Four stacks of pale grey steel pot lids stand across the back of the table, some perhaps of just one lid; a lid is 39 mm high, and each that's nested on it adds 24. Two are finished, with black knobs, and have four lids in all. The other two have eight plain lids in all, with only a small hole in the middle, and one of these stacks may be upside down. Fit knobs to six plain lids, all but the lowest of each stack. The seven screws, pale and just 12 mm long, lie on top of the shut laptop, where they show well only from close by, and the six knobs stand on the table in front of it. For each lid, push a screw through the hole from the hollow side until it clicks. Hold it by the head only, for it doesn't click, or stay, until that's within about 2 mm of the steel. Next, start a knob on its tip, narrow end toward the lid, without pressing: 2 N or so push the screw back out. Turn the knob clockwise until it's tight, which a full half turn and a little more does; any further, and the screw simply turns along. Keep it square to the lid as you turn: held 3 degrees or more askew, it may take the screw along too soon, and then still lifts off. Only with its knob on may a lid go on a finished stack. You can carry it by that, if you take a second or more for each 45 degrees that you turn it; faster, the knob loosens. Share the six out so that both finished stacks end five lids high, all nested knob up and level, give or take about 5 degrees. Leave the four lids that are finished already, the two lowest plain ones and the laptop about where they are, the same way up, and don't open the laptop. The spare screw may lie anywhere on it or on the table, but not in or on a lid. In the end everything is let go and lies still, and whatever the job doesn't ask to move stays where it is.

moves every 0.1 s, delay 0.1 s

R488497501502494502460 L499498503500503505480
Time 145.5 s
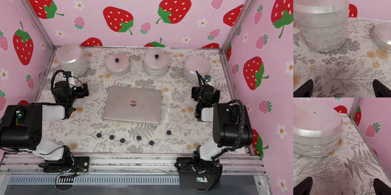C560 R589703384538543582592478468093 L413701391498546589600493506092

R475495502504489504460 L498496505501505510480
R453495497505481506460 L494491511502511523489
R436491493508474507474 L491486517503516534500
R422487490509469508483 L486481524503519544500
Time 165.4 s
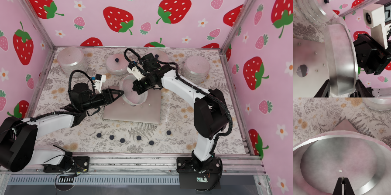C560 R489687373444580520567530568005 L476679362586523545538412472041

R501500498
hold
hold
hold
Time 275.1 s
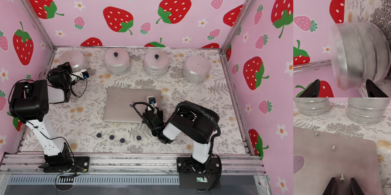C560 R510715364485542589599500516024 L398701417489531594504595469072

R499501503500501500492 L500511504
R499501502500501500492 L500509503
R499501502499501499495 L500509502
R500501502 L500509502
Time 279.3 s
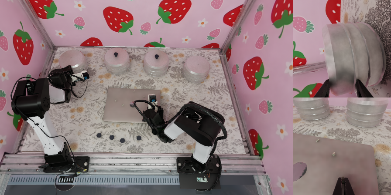C560 R510711365484541590599503516005 L397704418490531594504595469042

R495485503504501505500 L501474498506500501490
R494484504504501505500 L501466498507500501490
R495485503504501505500 L501458499509500501490
R495488503504501504500 L501460500509500501490
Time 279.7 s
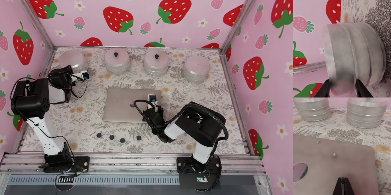C560 R510710365484540590599504516005 L397703418490531594504595469042

R496491503503501503500 L500466500509500501490
R498493503503501502500 L500475500507500501490
R498495503 L501478500506500501490
R498496502 L501478500506500501490
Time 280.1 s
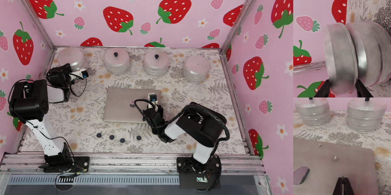C560 R509708366484538591599506516005 L397699418490529595504596471042

R498498501 L501478500506500501490
L500479500506500501490
R500502499 L500483501505500501490
R500503499 L500490501504500501490
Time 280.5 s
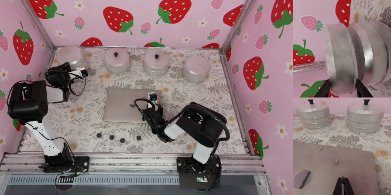C560 R509707366484536592599507515005 L397695418490526596504596474042

R500503500 L500495501
R500503500
R500503500
R500503500
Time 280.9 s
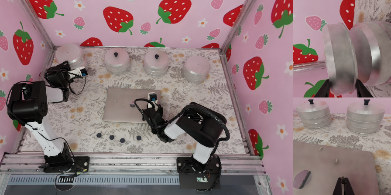C560 R509707366484536592599507515005 L397693418490524597503597477042

R501503500
R500502500
R500501500
L500502500
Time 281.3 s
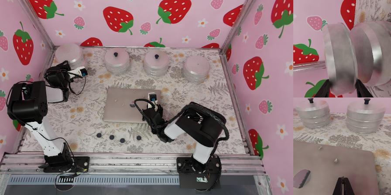C560 R509707366484536592599506515005 L397693418490523597503597477042

L500502500
hold
L500502500
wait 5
L510503495497503494490
L519505491494507488490
R499505497497499499500 L533495481494510475490
R499510495495497497500 L545481474495511465490
R499512493492495495500 L554471470496512456490
R499513492489493492500 L558469468495512451490
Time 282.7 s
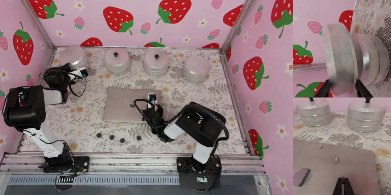C560 R509709366483538591599505516005 L404690412500528596521594473042

R498507491485489490500 L558478466490511448490
R497498491483486489500 L557487464485511447490
R497490491480484489500 L557492463481511447490
R496490488478482488500 L556494462479511448490
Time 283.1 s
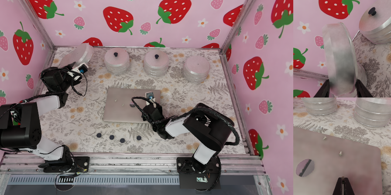C560 R507708365478550584597501525005 L420678402522525594558575466042

R497492485475480487500 L556495462477510449490
R498493481473478487500 L555496462475510450490
R498489479471477489500 L555498462472510452490
R497485477470476492500 L553499462471510453490
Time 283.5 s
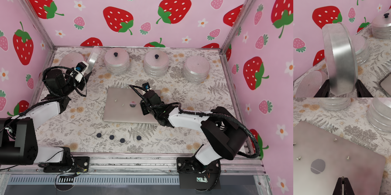C560 R503701366469566569591501541005 L435673392543526587580534450042

R496479476468475495500 L553499463469511455490
R495476474467475498500 L552499463468511456490
R493475476465475501500 L551498464467511458490
R492476475464475503500 L551498464467511460490
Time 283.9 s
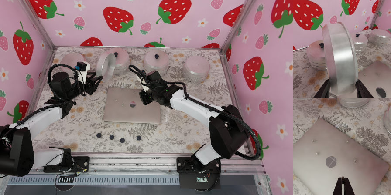C560 R500688368457578545581511557005 L451671382562525575578485440042

R490479481468477506500 L551501464465512462490
R488479486473480508500 L550503464464512464490
R483493495484485507500 L547507466464511467490
R477504504493490506500 L545512468463510470490
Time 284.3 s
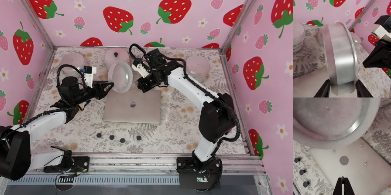C560 R495679372446582518568530567005 L466673371577523559559440446042

R478518503497494503500 L534519476466507477490
R479524504499498501500 L523522483470503484490
R482520497498498500500 L511513491480501491490
R488518491495499500500 L506505495489501494490
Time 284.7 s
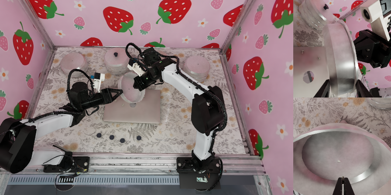C560 R489684374443581513564534569005 L475679364585524547542415467042

R496514491495500499500 L504500497495501497490
R500511492495501499500 L503501497497501498490
R501509493495501499500 L503502497
R501509493495500499500 L503502497
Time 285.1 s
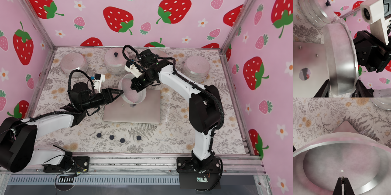C560 R487686374443581512563534570005 L476679363585524546539412473042

R501509493495500499500 L503502497
R501508492495500499500 L502503498
R501506493496500499500 L501503498
R501505493496500499500 L501502499
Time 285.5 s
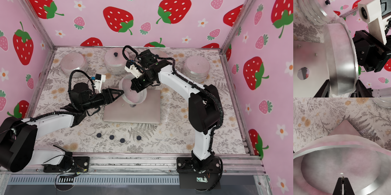C560 R487687374443582511563535569005 L476680363586524546539412473042

R501503494
R501503495
R501502496
R500501498
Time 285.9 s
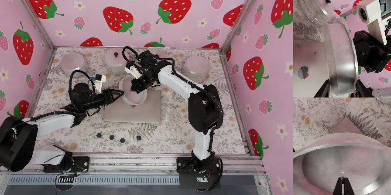C560 R487688373444582509564536568005 L476680363586524545539412473042

hold
hold
hold
hold
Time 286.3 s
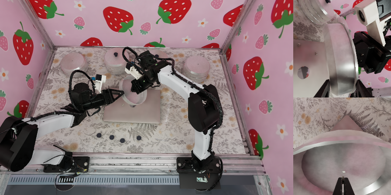C560 R487689372444582508564537568005 L476680363586524545539412473042

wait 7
R500499501
R499500502
R498501502
R498502502
R497502502500500500500
R497502503
R497502503
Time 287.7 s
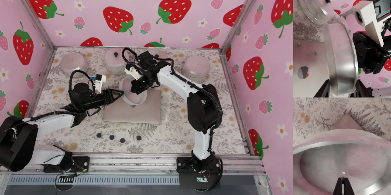C560 R487690372444583507564537568005 L476680363586524545539412473042

R497501504500500500500
R497500504
R497501504 L500498500
R498500503 L500498499
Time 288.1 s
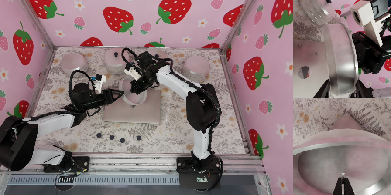C560 R486691372445583507564537567005 L476681363586525545539412474042

R498500502 L500497499
R498500502 L500497499
R498500502 L500497499
R498500502 L500497499
R498499502 L500497500
R498499502 L500497500
R498499502 L500497500
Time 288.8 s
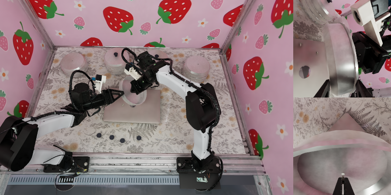C560 R486691372445583506564537567005 L476681363586525545539412474042

L500497500
L500497500
L501497500
L501497500
L501497500
L501497500
L501497500
L501497499
hold
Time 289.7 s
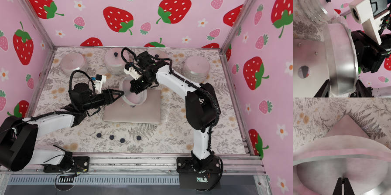C560 R486691373444583507564537568005 L476680362586524545539412474042

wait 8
R501501500
R500502500
R498504500
R496505501
R495506501499499500500
R495507501
R496507500499499502500
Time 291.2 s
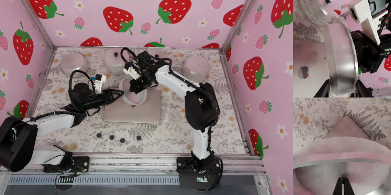C560 R485691373444583507564537568005 L476680363586524545539412473042

R497506499499499503500
R497506499499499503500
R498506498499498503500
R498506498499499502500
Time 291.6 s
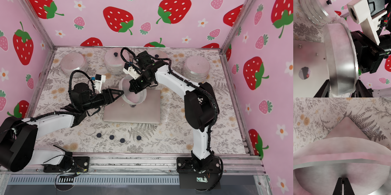C560 R484691374443582507563538568005 L476680363585524546539412474042

R498506498
R498506498
R498504498
R499503499 L501498499
